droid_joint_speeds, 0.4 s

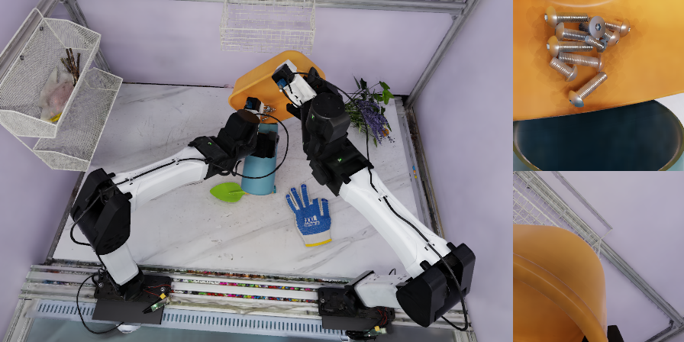R joints 35 79 74 7 31 -47, 411 -127 426, 100 5 3, 1 -69 72, 5. L joints -43 102 79 -12 -10 -24, 401 -27 199, 70 -42 -58, -33 -91 25, 79. Camera -116 -36 915, 49 2 -87, 7 -100 1

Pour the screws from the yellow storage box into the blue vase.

[0.13, -0.17, -0.51, 0.75, 0.09, -0.29, 1.00, 0.00, 0.00, 0.00, 0.00, 0.00, 0.00, 0.32]
